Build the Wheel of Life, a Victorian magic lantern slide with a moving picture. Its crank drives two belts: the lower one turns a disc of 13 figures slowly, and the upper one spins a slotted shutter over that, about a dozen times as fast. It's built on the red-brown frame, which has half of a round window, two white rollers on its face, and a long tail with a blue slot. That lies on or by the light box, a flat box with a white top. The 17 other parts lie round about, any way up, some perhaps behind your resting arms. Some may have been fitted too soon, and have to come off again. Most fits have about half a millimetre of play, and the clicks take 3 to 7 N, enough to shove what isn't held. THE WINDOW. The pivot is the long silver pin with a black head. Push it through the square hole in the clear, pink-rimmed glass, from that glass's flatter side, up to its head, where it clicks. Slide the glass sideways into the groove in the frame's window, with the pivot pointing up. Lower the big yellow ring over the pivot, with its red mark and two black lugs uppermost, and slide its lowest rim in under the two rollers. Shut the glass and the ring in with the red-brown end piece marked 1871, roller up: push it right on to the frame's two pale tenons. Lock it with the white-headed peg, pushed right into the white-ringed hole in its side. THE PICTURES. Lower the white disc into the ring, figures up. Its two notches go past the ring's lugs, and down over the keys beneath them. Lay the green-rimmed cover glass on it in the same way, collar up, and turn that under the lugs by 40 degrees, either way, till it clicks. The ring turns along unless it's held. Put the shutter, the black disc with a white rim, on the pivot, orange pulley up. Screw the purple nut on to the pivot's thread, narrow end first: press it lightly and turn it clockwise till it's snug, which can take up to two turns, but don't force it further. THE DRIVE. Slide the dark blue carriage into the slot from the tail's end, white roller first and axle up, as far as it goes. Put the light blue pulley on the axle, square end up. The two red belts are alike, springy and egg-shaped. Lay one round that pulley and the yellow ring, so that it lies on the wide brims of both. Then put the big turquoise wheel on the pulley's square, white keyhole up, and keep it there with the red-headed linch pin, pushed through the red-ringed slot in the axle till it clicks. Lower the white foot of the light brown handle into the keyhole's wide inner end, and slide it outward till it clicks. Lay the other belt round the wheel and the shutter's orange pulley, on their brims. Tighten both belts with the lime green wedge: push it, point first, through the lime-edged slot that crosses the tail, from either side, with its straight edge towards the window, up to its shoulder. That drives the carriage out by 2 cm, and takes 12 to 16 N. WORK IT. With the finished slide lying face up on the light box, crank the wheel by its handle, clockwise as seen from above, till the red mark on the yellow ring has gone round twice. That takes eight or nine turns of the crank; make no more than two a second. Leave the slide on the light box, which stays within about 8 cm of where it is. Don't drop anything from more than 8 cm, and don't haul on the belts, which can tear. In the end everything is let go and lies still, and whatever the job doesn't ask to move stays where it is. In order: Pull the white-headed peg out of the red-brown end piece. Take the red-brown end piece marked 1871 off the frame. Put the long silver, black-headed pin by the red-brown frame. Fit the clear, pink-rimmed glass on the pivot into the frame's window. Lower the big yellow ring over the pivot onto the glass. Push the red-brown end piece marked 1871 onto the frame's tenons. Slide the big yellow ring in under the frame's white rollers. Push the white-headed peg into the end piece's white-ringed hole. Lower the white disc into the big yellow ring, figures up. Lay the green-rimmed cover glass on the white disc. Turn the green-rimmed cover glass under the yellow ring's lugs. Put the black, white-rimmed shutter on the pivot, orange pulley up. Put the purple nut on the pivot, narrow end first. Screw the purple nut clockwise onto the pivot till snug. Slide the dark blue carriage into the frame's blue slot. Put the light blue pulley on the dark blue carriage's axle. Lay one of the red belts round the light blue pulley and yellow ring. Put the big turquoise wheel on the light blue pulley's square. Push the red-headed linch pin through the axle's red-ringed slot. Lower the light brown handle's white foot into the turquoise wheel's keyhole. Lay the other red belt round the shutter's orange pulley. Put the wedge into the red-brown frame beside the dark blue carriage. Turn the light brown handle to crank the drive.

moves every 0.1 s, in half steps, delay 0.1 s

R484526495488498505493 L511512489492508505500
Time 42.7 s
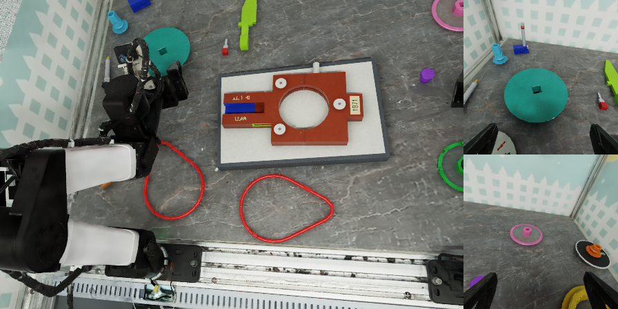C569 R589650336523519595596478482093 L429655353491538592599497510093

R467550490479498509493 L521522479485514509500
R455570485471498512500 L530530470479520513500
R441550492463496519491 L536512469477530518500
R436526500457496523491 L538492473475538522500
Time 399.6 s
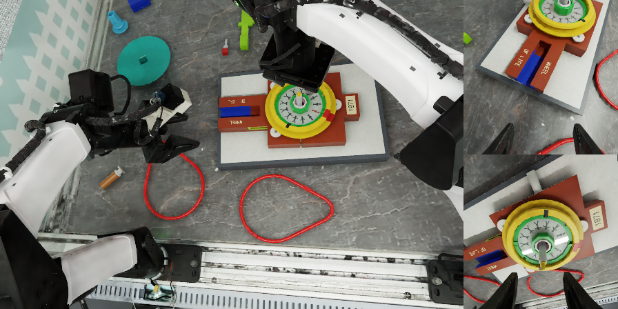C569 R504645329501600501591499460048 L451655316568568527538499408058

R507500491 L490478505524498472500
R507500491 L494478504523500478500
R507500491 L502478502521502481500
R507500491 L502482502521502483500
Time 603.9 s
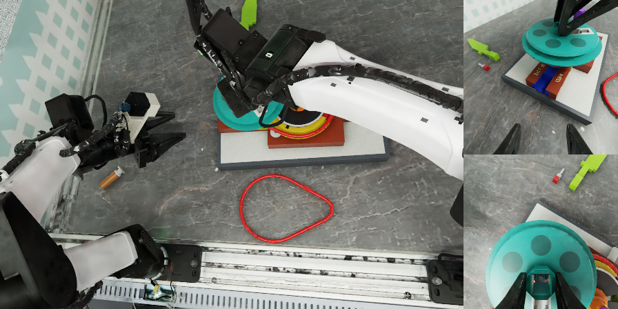C569 R479645330473587541585501553030 L445652318578547543547503412043

R500496498
R500496500
R500496500
R502496500
R502496500
R502496500
R502496500
R502496500
R502496500
R502496500
R502496500
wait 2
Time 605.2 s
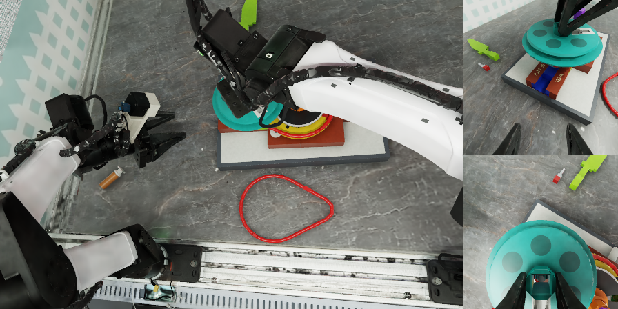C569 R479644329473587541584501554030 L445652318578547543547503412043

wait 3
R500502500
R500504502
R500506502
R500508500
R498510500
R500512500
R498512502
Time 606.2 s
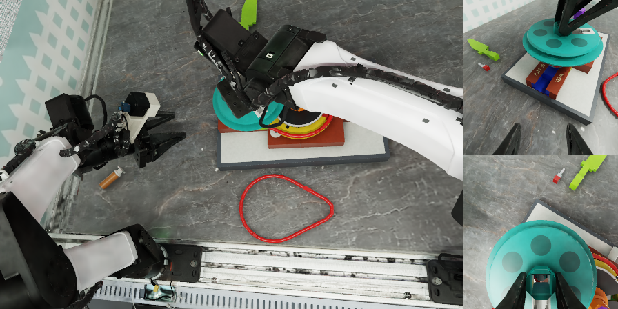C569 R479644329473587541584501554030 L445652318578547543547503412043

R498512502
R496510502
R496512502
R496514502
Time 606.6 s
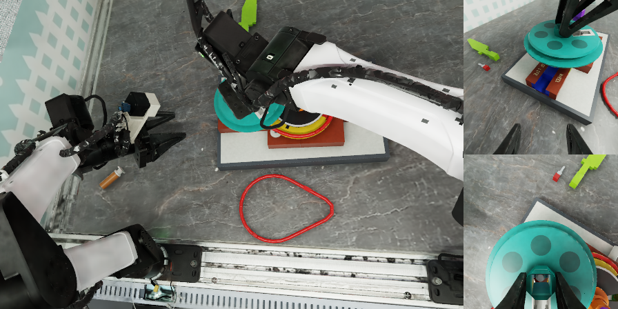C569 R480645329473587541584501554030 L445652318578547543547503412043

R496516502
R496516502
R496516502
R498514502
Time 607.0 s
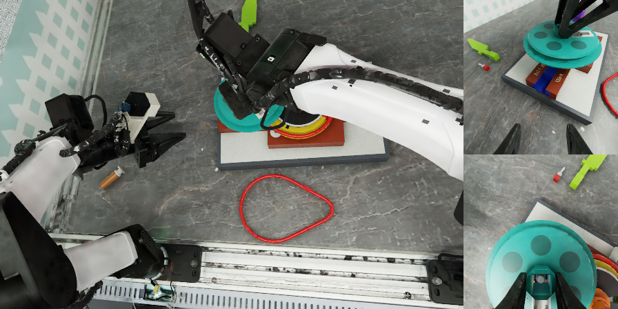C569 R479646329472587541584501554030 L445652318578547543547503412043

R498512502
R498512502
R498510502
R498510502
R498510502
R500510500
R500510500
R500510500
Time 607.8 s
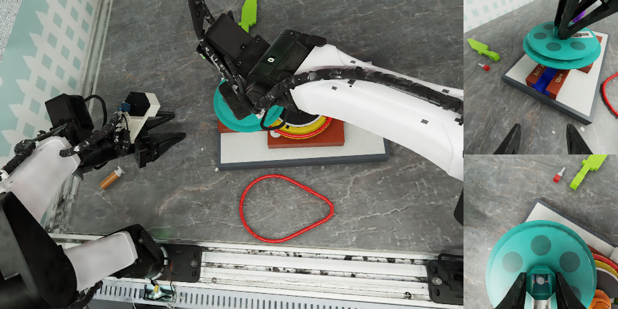C569 R479646329472587542584501554030 L445652318578547543547503412043

R500508500
R500508500
R500508500
R500506500
R500506500
R500506500
R500506500
hold
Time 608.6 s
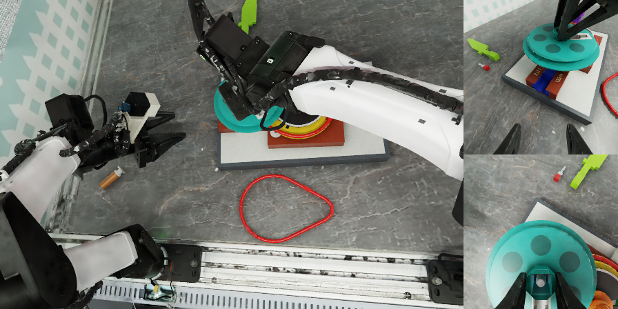C569 R479647329473587541584501554030 L445652318578547543547503412043

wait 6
R500502500
R498508502
R498510502
R498516500
R500520500
R500520500
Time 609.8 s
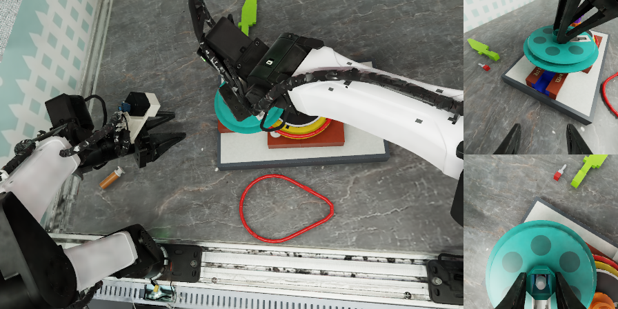C569 R479649329473587541584501554030 L445652318578547543547503412043

R498520500
R498520500
R500520500
R500514500
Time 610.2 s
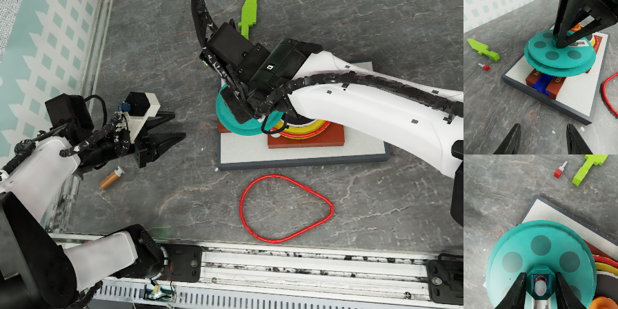C569 R479651329473587541584501554030 L445652318578547543547503412043

R500510500
R500508500
R500508500
R500508500
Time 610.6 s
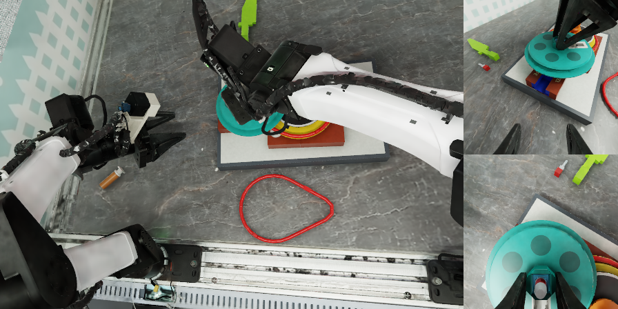C569 R479651329473587541584501554030 L445652318578547543547503412043

R500506500
R500506500
R500506500
R500506500
R500504500
R500504500
R500504500
R500504500
R500504500
R500504500
R500504500
R500504500
R500504500
R500500500
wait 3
R500500500500500500514
R500500500500500500512
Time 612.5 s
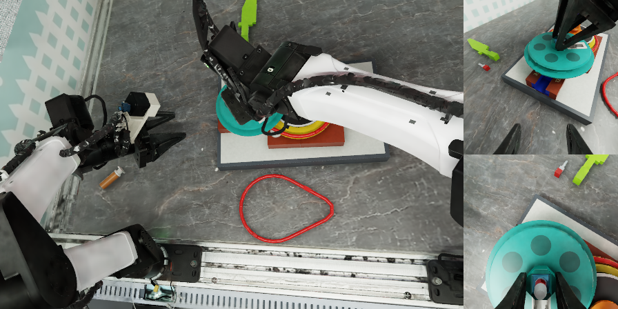C569 R479651330472587542584501554030 L445652318578547543547503412043

R500500500500500500511
R500492500
R500490498
R500490498
R507472489
R513452483
R516432475
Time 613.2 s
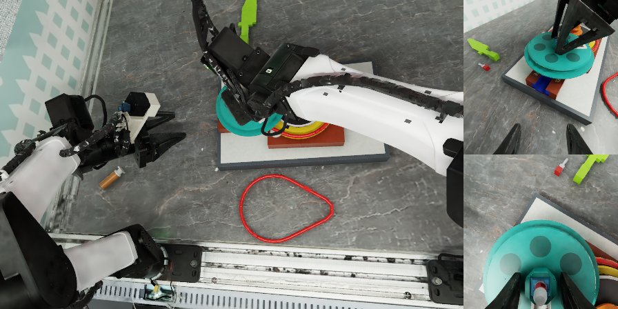C569 R479653330473587541585501553041 L445652318578547543547503412043

R520412471
R514414477
R509424487504500506500
R509446491504500506500
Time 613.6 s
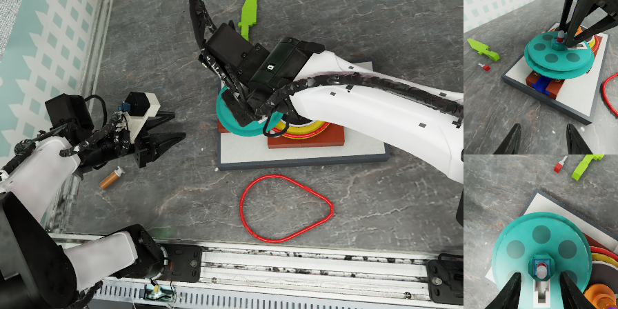C569 R481647327474588540584500554041 L445652318578547543547503412043

R508460493
R508462495
R506462496504500504500
R506464496504500504500
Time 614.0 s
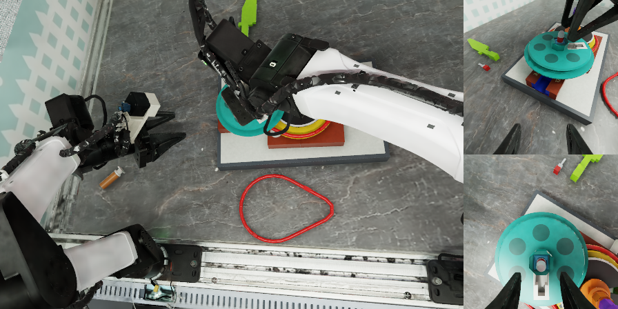C569 R481645326474588540584501554041 L445652318578547543547503412043

R502472498
R500484500
R498496502
hold
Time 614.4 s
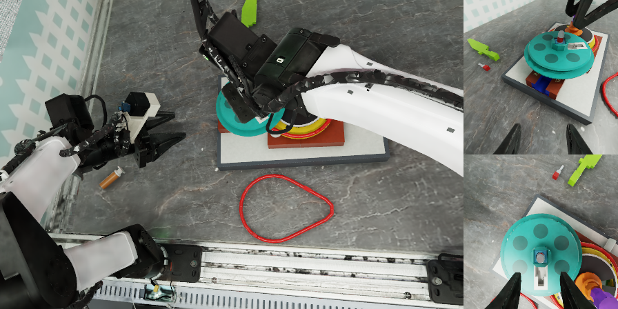C569 R482642326472587541584501554041 L445652318578547543547503412043

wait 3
R500504502
R500504502
R498504502
R498504502
R498504500
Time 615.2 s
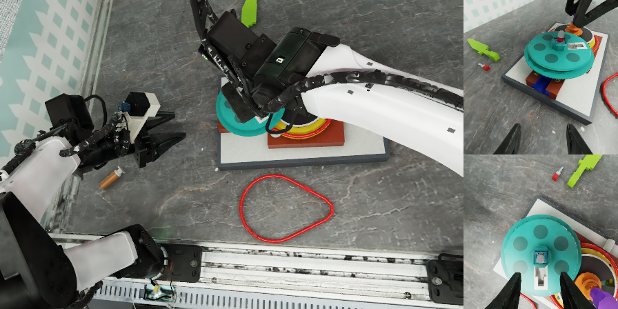C569 R481641326472586542584501554041 L445652318578547543547503412043

R500506500
R500508500
R500508500
R500508500
R500508500
R500508500
R511488489496484502500 L501512520484492505500
R523470478492468507500 L501524538471486510500
R550464471493456511500 L503524550461484515494
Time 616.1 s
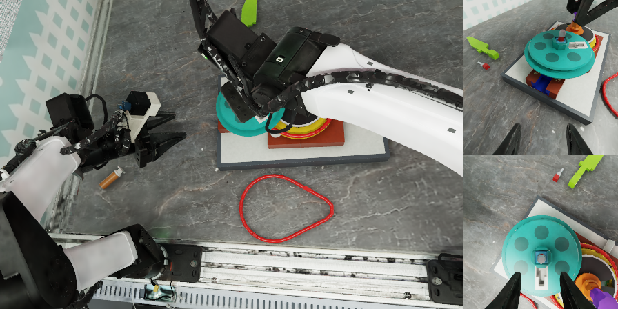C569 R481641325470587539582502557041 L446653319577550540548498412043

R576454469495454516500 L504520556461482519494
R574450473499458520500 L501512548467482518500
R567456477504458524500 L501514542469480518500
R561472478506456526500 L499514540467478518500
